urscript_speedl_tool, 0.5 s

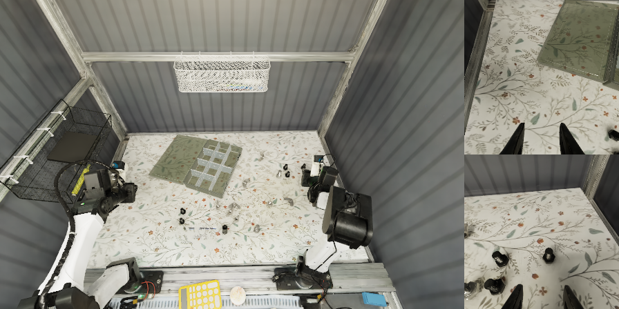R 350 796 552, 2 45 89, 100 5 -4, 40. L -400 705 411, -1 72 70, 100 0 2, 36. Camera 874, 0 77 63, 100 1 0

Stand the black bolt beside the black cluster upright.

speedl(in_tool([-0.001, -0.018, -0.215, -0.19, -0.49, 0.07]), a=5) # right
rq_move(147) # right
speedl(in_tool([0.000, 0.000, 0.000, 0.00, 0.00, 0.00]), a=5) # left
rq_move(158) # left
